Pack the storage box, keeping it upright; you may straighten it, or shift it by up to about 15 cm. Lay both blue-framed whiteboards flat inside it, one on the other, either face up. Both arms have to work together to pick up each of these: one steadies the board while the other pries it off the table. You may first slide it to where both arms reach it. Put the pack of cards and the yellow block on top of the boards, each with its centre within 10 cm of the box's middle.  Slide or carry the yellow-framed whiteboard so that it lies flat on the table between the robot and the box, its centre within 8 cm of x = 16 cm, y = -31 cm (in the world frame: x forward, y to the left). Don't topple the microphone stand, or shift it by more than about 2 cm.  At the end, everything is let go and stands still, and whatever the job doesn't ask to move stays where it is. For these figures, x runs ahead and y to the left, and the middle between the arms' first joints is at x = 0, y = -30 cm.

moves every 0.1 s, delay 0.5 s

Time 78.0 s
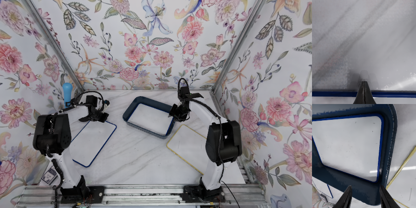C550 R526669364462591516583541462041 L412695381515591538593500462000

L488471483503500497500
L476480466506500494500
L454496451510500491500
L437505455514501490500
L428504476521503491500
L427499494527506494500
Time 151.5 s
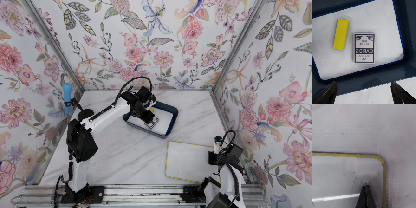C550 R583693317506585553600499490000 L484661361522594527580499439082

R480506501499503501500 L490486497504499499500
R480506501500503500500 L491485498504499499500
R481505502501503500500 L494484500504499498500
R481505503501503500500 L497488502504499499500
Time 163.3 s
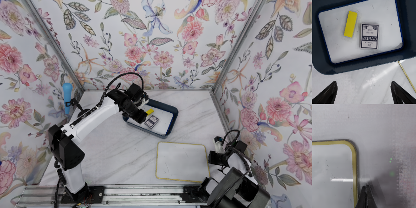C550 R582695312484592535597521491000 L477654357520594528581500441082

R476499504
R473499505502502500500
R473499505502503501500
R472498506502503501500
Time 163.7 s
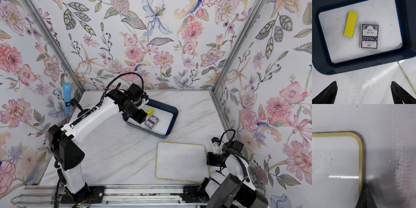C550 R577695311484593533598518495000 L477654357520594528581500441082

R472499506502504501500
R472499506502504501500
R472499506502505501500
R472499506502505502500
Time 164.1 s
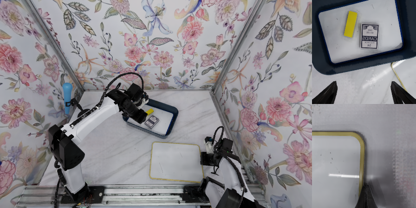C550 R568695312484593532599517499000 L477654357520594528581500441082

R471499507503505502500
R471499507503505502500
R471499508503505502500
R471498509503505503500
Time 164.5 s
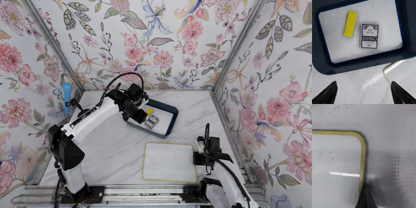C550 R558695312483594530599517502000 L477654357520594528581500441082

R471497510503505503500
R500500500500500500500
R500500500500500500500
R516500500500504502500
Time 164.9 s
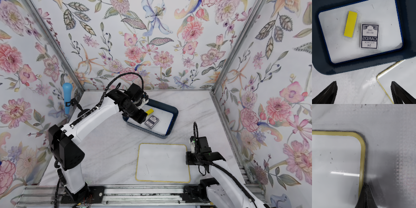C550 R549695312484594530599516504000 L477654357520594528581500441082

R514501500
R506501498
R501501499501497499500
hold
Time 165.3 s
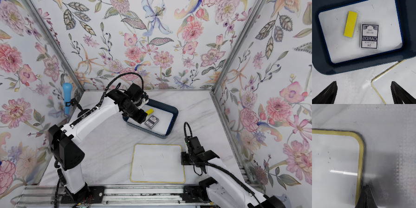C550 R545695312484594528599515505000 L477654357520594528581500441082

hold
R500499490502500498500
R500497481504501496500
R496497482504503494500
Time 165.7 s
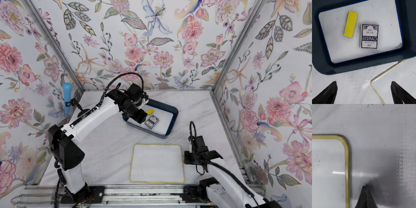C550 R548695312483594529599517502000 L477654357520594528581500441082

R494497490504505494500
R494496502504508495500
R496496507504509498500
R497496508503508500500
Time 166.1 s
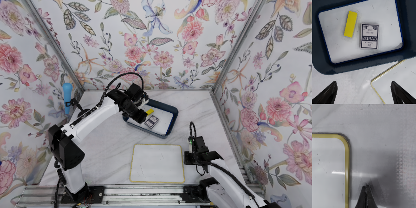C550 R548695310484594530599515504000 L477654357520594528581500441082

R497496507503506502500
R497496507503504502500
R497496507503503501500
R496496507503502501500
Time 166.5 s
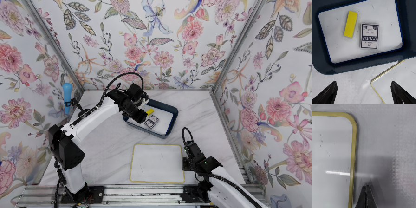C550 R546696305491594532600508504000 L477654357520594528581500441082

R497496507503501501500
R497496507503501502500
R497496507503501502500
R496496507503501502500
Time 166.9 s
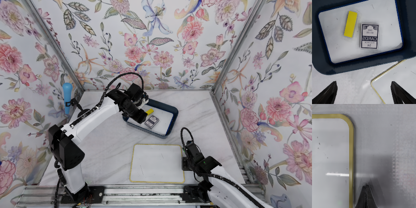C550 R546696305492594532600509501000 L477654357520594528581500441082

R497496506503500502500
R498496505
R498496504
R498498502
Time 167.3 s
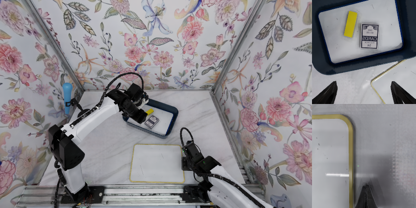C550 R546696305492594532600508500000 L477654357520594528581500441082

R499499501
hold
hold
hold
